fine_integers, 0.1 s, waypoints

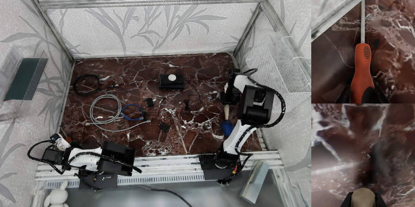R 312 -406 28, -6 -13 -99, -18 -97 14, 26. L 111 456 27, 57 33 -75, 63 -76 14, 29. Camera -144 20 939, 47 -1 -88, -4 -100 -1
31186,-40616,2819,29948,-2742,-707,2630,11146,45597,2703,-26477,-10371,-10503,2929

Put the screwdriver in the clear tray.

31739,-39936,7901,29945,-2866,-501,0,12505,44698,6905,-26502,-10228,-10627,0
